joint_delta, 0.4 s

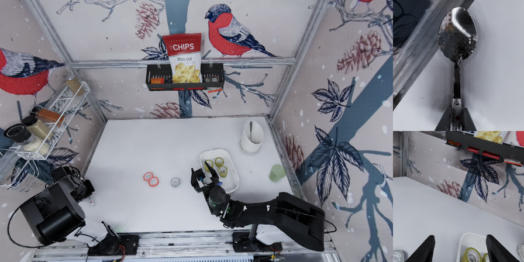R joints 62 75 17 58 45 -16, 257 -67 192, 95 32 -1, 31 -91 28, 59. L joints 43 87 42 -27 2 4, 219 495 16, 23 17 -96, 61 -79 0, 11. Camera -115 -51 886, 64 -1 -77, -2 -100 -1

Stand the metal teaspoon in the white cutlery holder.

R500500500500500500499 L464444519390495448489
